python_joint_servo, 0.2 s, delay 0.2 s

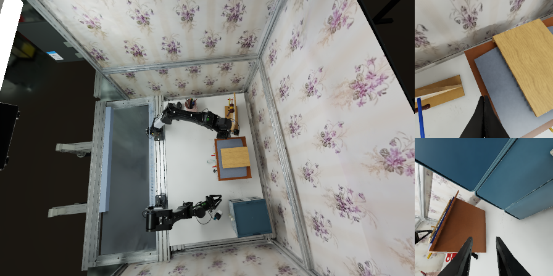R joints -4 101 27 56 -20 49, 420 -266 111, 92 30 -26, -3 -61 -79, 35. L joints -17 123 120 -50 5 5, 527 127 209, 55 -26 -79, -41 -91 1, 0. Camera 352 -168 1279, 3 27 -96, 99 -11 0
right.servo_j([-0.063, 1.757, 0.479, 0.982, -0.357, 0.862])
right.gripper.move(0.035)
left.servo_j([-0.304, 2.153, 2.102, -0.875, 0.079, 0.095])
left.gripper.move(0.000)

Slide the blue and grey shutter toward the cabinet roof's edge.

right.servo_j([0.063, 1.702, 0.396, 1.190, -0.264, 1.288])
left.servo_j([-0.308, 2.156, 2.089, -0.851, 0.062, 0.083])
